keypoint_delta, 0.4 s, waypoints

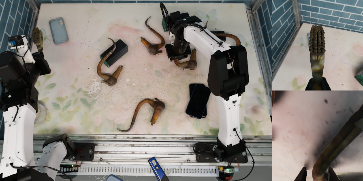R 171 828 453, 0 100 1, 99 0 17, 33. L -363 629 365, -9 46 88, 98 -10 16, 14. Camera 843, -1 94 34, 100 1 0

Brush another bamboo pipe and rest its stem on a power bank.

R500500500532500505468500495 L500500500486501498514498502
